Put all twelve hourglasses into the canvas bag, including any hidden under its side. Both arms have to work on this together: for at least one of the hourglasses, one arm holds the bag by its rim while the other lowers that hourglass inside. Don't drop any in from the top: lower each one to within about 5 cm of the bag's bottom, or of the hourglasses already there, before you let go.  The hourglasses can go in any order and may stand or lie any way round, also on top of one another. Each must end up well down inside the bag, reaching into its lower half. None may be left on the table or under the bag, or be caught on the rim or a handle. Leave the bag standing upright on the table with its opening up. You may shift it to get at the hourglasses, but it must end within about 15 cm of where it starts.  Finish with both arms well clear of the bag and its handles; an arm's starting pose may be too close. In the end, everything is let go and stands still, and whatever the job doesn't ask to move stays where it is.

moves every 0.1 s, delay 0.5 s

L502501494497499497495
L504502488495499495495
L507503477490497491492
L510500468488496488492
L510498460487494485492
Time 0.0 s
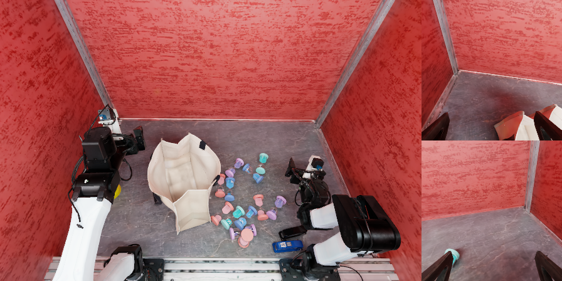C551 R599684375514506599599506486094 L434630368495530595599490509094

L509502455484492484492
L508509454481491483492
L508514454479490484492
L507518453477489484492
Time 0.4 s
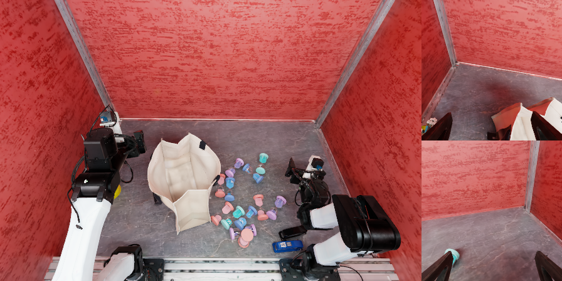C551 R599684375514506599599506486094 L436633365496538592598485510085

L506519453476489485492
L505520454476488486492
L505522455476488487492
L506527458475488489492
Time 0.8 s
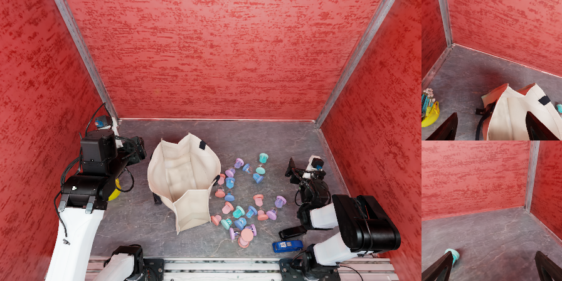C551 R599684375514506599599506486094 L440631354500550586595472517073

L505529460474487490492
L504533469476488492492
L502532477480488494492
L501531484484490495492
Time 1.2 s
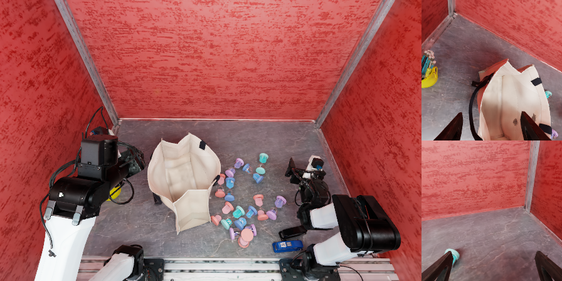C551 R599684375514506599599506486094 L444634341503565576588462529062

L502526488488493497492
L501522495492495498493
L501517499495498499500
L500515502497498500500
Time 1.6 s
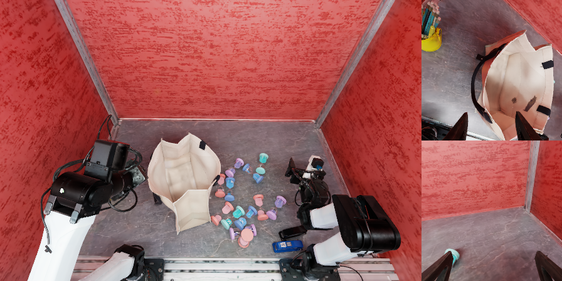C551 R599684375514506599599506486094 L447642332505580559580461545050

L501511504
L500509505
L500509505
L500509505
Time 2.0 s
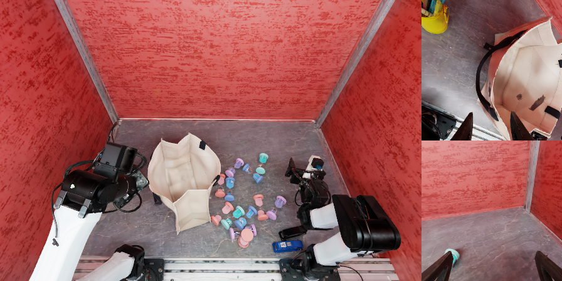C551 R599684375514506599599506486094 L448649330505586551576464554040

L499508505
L499505503
L499503502
L498503501
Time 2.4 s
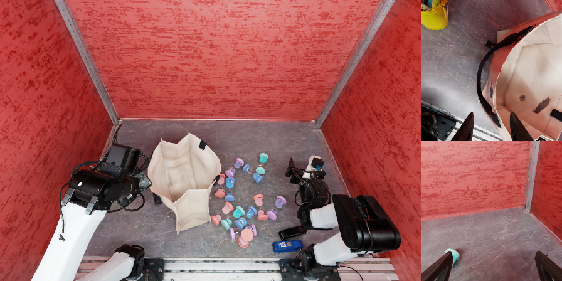C551 R599684375514506599599506486094 L448653331504587549576465555039

L498503500
L498503499
L498503499
L498503499
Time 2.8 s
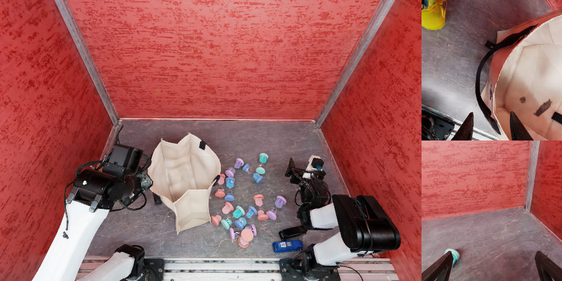C551 R599684375514506599599506486094 L448655332504587549576465555039

L498502499
hold
hold
hold
hold
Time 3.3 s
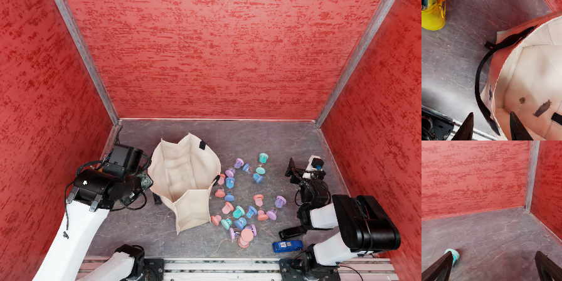C551 R599684375514506599599506486094 L448655332504587549576465555039

R498500499499498497500 L503510507499502500500
R495500497497496493500 L507519515499503499500
R490500495495493487495 L507528520499503499500
R487499492493490483495 L507529524502502499500
R485501490492488479492 L505523524503502499500
R483507489490486477494 L505517522505502499500
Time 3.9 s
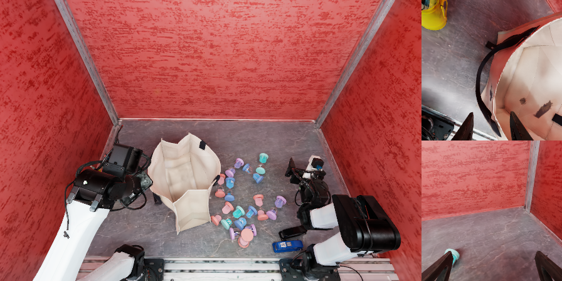C551 R599684375514506599599506486094 L448655332504587549575465556039

R482512488488485476493 L504507518506501499495
R481515487487484476500 L504503514505501499495
R481515487487484475494 L503500511504501499492
R480516487486484475500 L502501509503501499492
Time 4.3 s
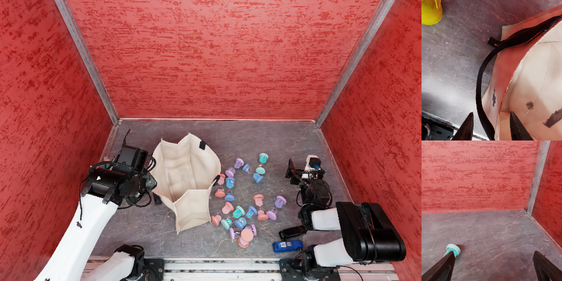C551 R597682374509507599600495492088 L449666336504590543576469557039

R481517487486483476495 L501502507502501500492
R481513487487483476500 L501502505502501500492
R481510488488482477494 L502502504502501500492
R481509487488482477500 L501503504502500500492
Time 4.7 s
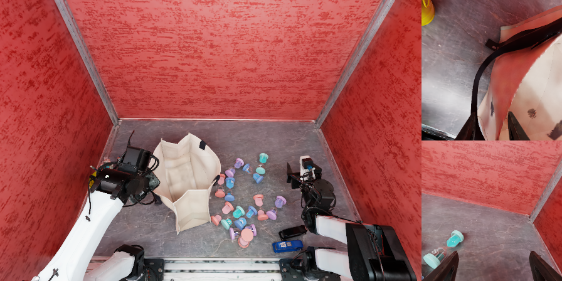C551 R592681371497513599596473506079 L450670340505589545576468556034

R481509486488481477494 L501501503502500500492
R481510485488481477500 L501499503502500500492
R481509483488480477495 L500498504502502500494
R481509482488480478500 L499498505502503500495
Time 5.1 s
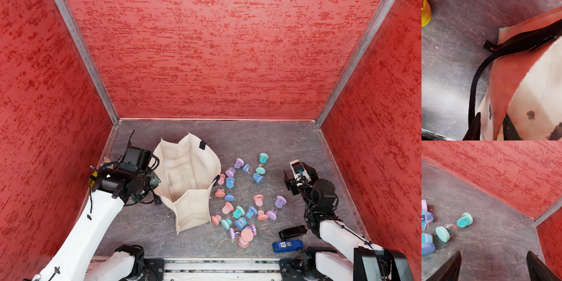C551 R587684366487525596585453524073 L450671341505589546576467555022

R482508481488480478494 L496498507502506500495
R482508480488480478500 L494498509502509499495
R483508479488480479494 L492499511501513500500
R485507478488480479500 L492499513501517500500
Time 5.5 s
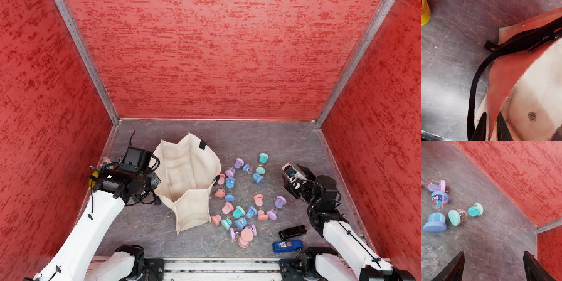C551 R583685363479538590568439541066 L450672341505589546577467555010

R487507477488480479500 L494499514501520500500
R487506477488480479500 L495497514501522500506
R489508477487480479500 L497495514501522500500
R492510477487481479500 L498495513502523500500
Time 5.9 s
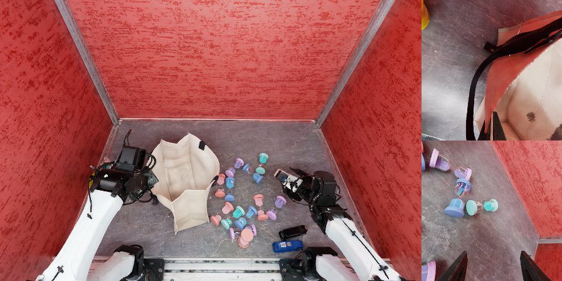C551 R578687359473552581545432558059 L448672343508588546578466552002

R494510476486481478500 L500495511502521500500
R495510476487482478500 L500495510502520501500
R496509476487482479500 L501495508502517501500
R498509476487482479500 L501495505502514501500
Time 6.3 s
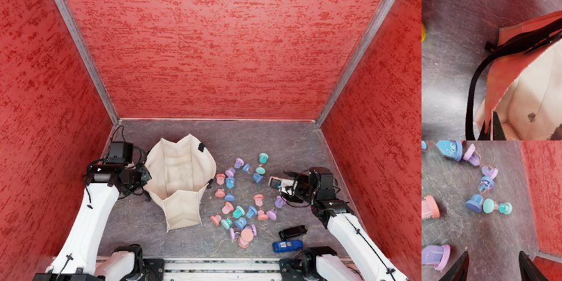C551 R574687354470565570519432571057 L443673347513589545584466543002

R499509476486482479500 L501495502501509501500
R499508477486482478500 L501495501501507502500
R500508477486482478500 L501495501501505502500
R502509476486482478500 L501495501501504501500
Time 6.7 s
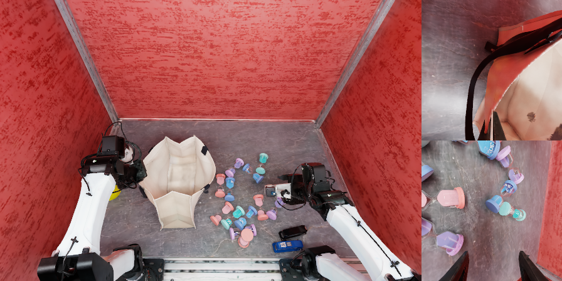C551 R571689349472578557491439579057 L442673351522588542589464529002

R504509476486482479500 L501495501501503501500
R505510477486482479500 L500496501
R506510478486482479500 L500497501
R506511478486482478500 L500498501
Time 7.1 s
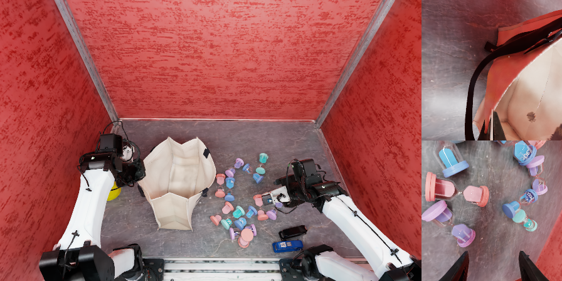C551 R568691344479588543466452581057 L442673352525588541591464522002

R507513479486482478500 L500498502
R508515479486482478500 L500498502
R510516484489487483500 L500498502
R511515488492492488500 L500499502
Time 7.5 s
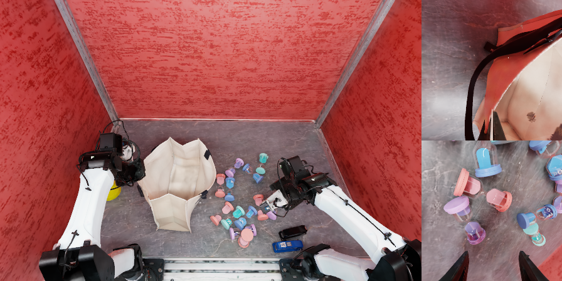C551 R567694340490595530444470577057 L442673351525588540592465519002

R510512491494495492500
R509513491495496494500
R508514491494497495500
R508513491495498495500
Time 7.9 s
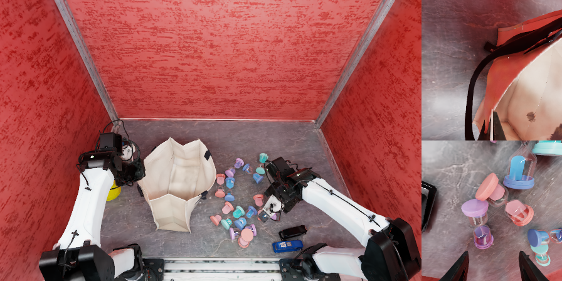C551 R567700336504598518427490568056 L442672351525588540592465519002

R507512491495498495500
R507512491495498495500
R507511491495498496500
R507508490495498496500
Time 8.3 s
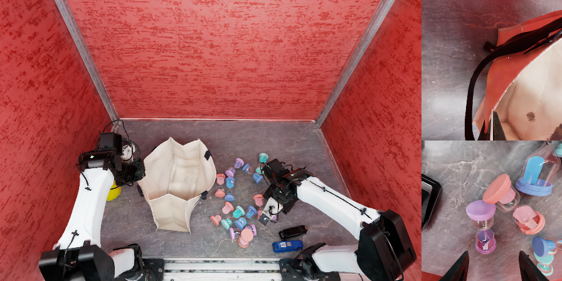C551 R567703336508598516423496564056 L442672351525588540592465519002

R507505490495498496500
R507504490495499497500
R507504489495499497500
R507504489495499496500
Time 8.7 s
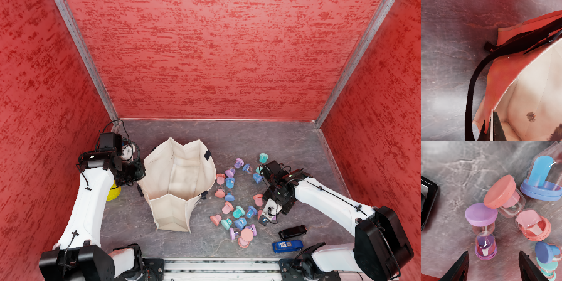C551 R568706337509598516423497564056 L442672351525588540592465519002

R506503489495499497500
R506502491496500497500
R504501493497500498500
R503501496
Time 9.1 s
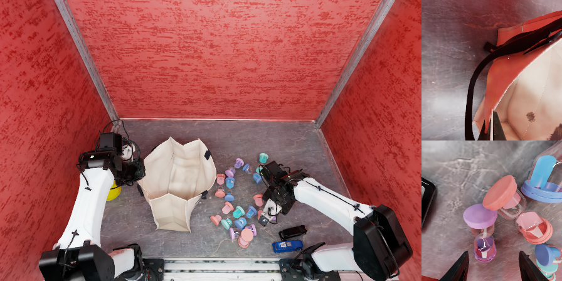C551 R568707337509598516422497563056 L442672352525588540592465519002

R501500498
hold
hold
hold
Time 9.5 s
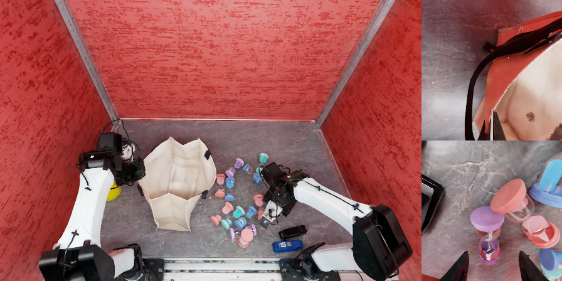C551 R569708335511598513422501563056 L442672352525588541592465519002

hold
R500506504495500494495
R501513507490499488495
R502521508492499490492
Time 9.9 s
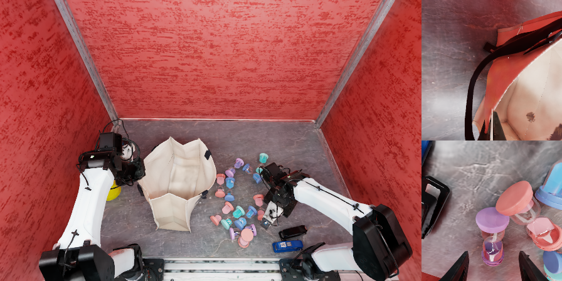C551 R570708334512599512422502562056 L442672352525588541592465519002

R503524509498500495495
R504520506
R503520507503500500500
R501515508503500501495
R500510509503500501495
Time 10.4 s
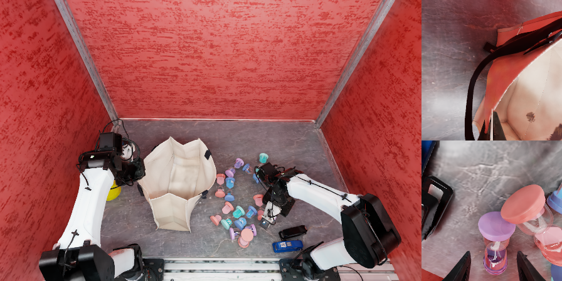C551 R570712334520598503422514561051 L442672352525588541592465519002

R500506508503500501492
R500505506503500501492
R501505504502500501492
R501505504501500501492
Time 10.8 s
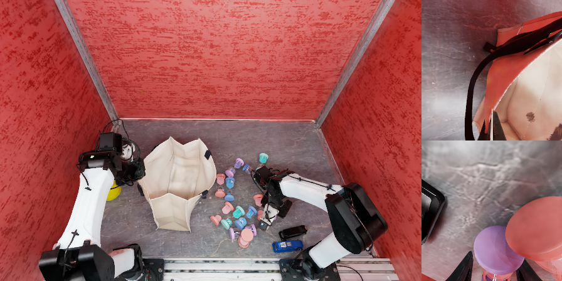C551 R572719334524597501422518560046 L442672352525588541592465519002

R500493503501500501492
R499483503501500500495
R495467503501500501495
R491452503502500502506
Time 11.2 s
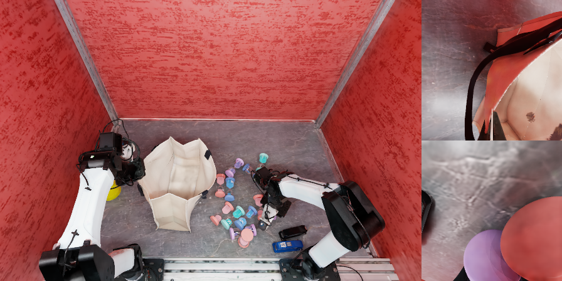C551 R572721335523597502422517561036 L442672352525588541592465519002

R480439504505501504500
R473435499505502506500
R470441495503504506500
R473449493502505506500
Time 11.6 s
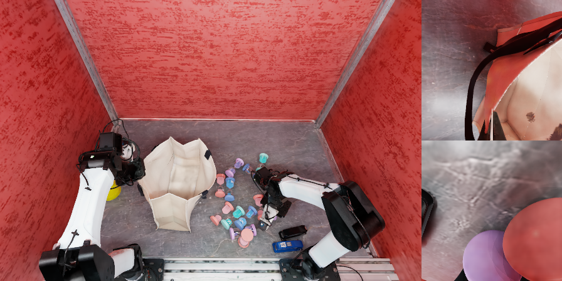C551 R572720335524597501422518561035 L442672352525588541592465519002

R484467492500506505500
R493481492499505503500
R499490493499504502500
R498491497501502502500
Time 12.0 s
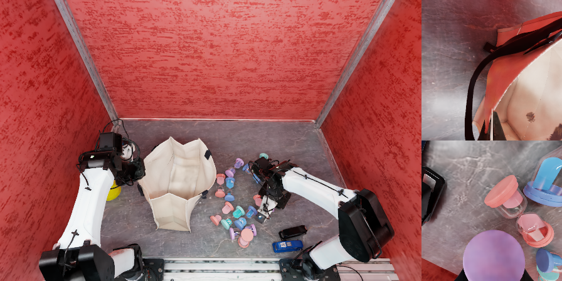C551 R565703338520598508421511560035 L442672352525588541592465519002

R496491499502502503500
R495491500502501504500
R495492501502501504500
R496494502502500503500
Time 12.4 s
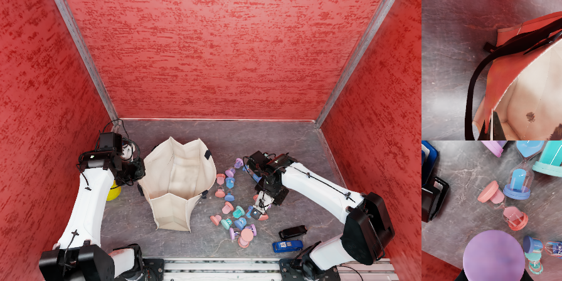C551 R560695337518598508423509563035 L442672352525588541592465519002

R497497502
hold
hold
hold
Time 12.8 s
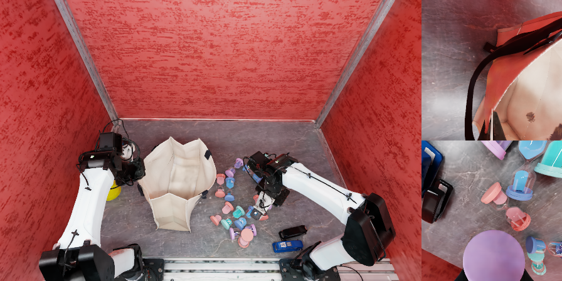C551 R560694336517598507424509564035 L442672352525588541592465519002

R488490502502501503500
R477480503503502505500
R461466503505504509500
R453460501505506511500
R449459498503507512500
R448462498502509512500
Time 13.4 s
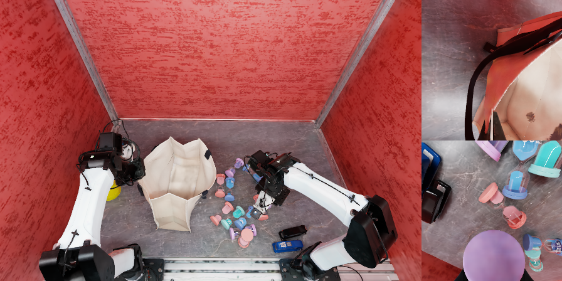C551 R560693336515598508424507564035 L442672352525588541592465519002

R447464499502510512500
R447466501502511512500
R446469503502511513500
R445472505503512513500
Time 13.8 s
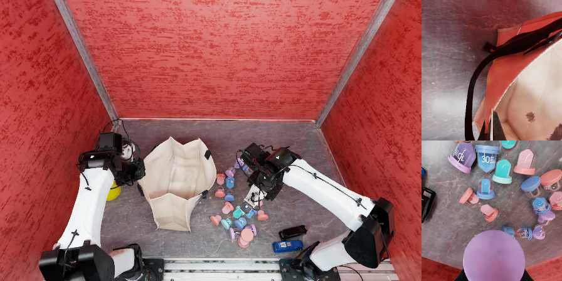C551 R546679338503598518424491564035 L442672352525588541592465519002

R449480506502512512500
R452486508502512510500
R459491510502511509500
R459496513502512509500
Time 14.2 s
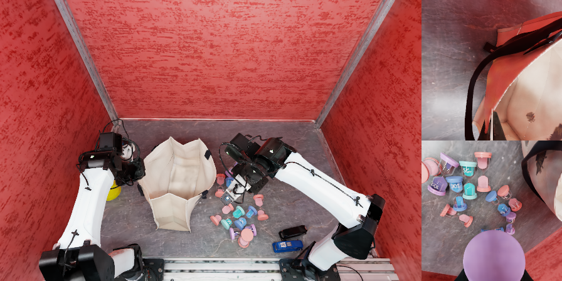C551 R527664338489597524430476567035 L442672352525588541592465519002

R457499516503512509500
R456501517503512509500
R455509521503513509500
R456515524502514510500
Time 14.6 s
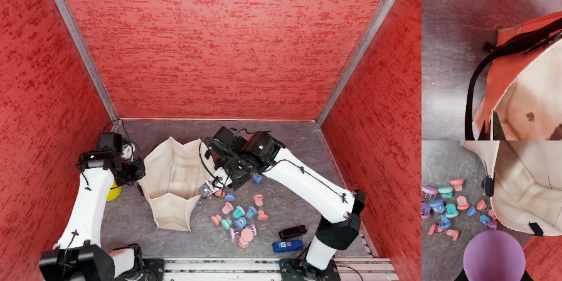C551 R511655338478594528440465572035 L442672352525588541592465519002

R457518526502514510500
R459523529501514511500
R461528530501514511500
R464529530500514510500
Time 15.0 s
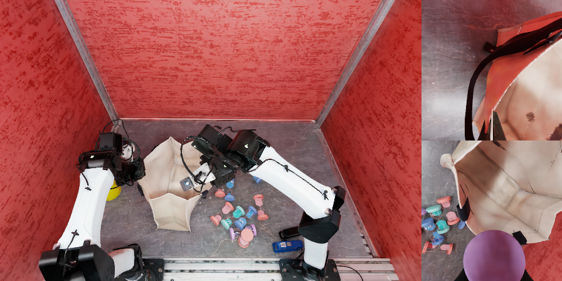C551 R499653340473591531450460577035 L442672352525588541592465519002

R468536531499514509500
R471543533498514508500
R475542532499513508500
R479544534499513508500
